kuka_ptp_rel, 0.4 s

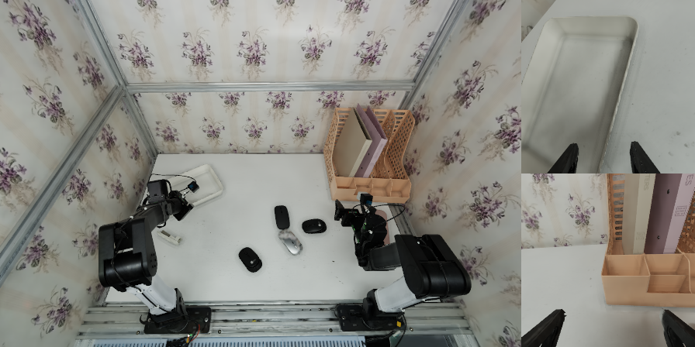R joints -1 90 12 65 -2 4, 366 -300 125, 98 3 -19, 1 -100 -7, 90. L joints 13 96 51 -7 21 55, 406 337 79, 64 -22 -74, -63 -70 -34, 46. Camera -127 49 895, 64 -1 -77, -1 -100 0

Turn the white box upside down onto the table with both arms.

L: PTP_REL {A1 3.42, A2 5.59, A3 7.11, A4 -8.80, A5 6.58, A6 10.84}
L: GRIP(45.3)
